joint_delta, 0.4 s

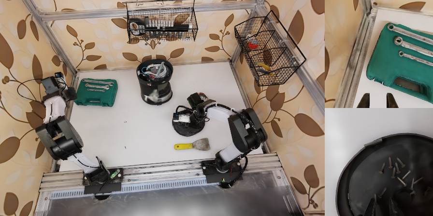R joints 21 87 45 -36 -16 -56, 236 -157 31, 6 33 -94, 98 -18 0, 17. L joints 25 95 73 -25 11 11, 424 474 173, 69 13 -71, 18 -98 -1, 19. Camera -190 -1 956, 52 -2 -86, -8 -100 -2

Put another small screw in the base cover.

R505485519468501505511 L500500500500500500499
